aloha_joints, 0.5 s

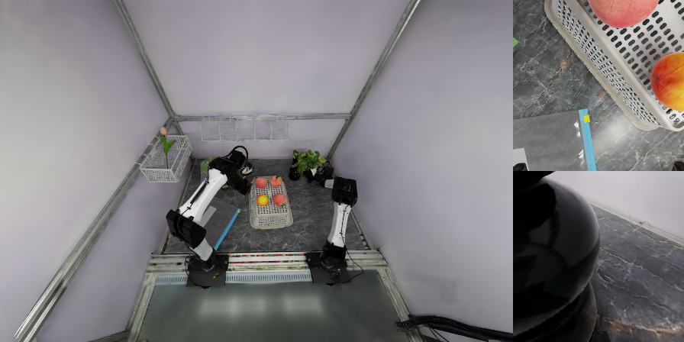R joints -15 144 89 24 -63 -26, 571 -308 32, 62 74 -25, 76 -65 -2, 0. L joints -27 94 102 -80 4 8, 304 133 243, 21 -21 -95, -58 -81 5, 86. Camera -115 66 884, 64 -2 -77, -2 -100 0
[-0.477, 1.647, 1.777, -1.399, 0.076, 0.136, 0.95, -0.270, 2.508, 1.547, 0.425, -1.095, -0.454, 0.00]

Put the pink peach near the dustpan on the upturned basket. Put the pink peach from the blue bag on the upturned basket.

[-0.477, 1.656, 1.776, -1.401, 0.076, 0.136, 0.96, -0.261, 2.503, 1.532, 0.448, -1.087, -0.440, 0.00]
